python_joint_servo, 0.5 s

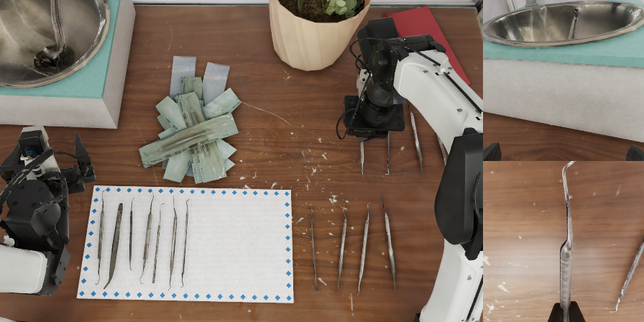R joints 9 120 95 -63 -1 13, 394 -247 51, -3 0 -100, -6 -100 0, 6. L joints -5 92 10 70 -18 2, 354 327 96, 95 22 -21, 20 -97 -10, 92. Camera -2 -1 850, 40 -1 -92, -1 -100 1
right.servo_j([0.150, 2.095, 1.653, -1.093, -0.009, 0.219])
right.gripper.move(0.006)
left.servo_j([-0.094, 1.607, 0.169, 1.229, -0.309, 0.029])
left.gripper.move(0.092)

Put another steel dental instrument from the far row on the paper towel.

right.servo_j([0.366, 1.952, 1.520, -1.087, -0.013, 0.445])
right.gripper.move(0.000)
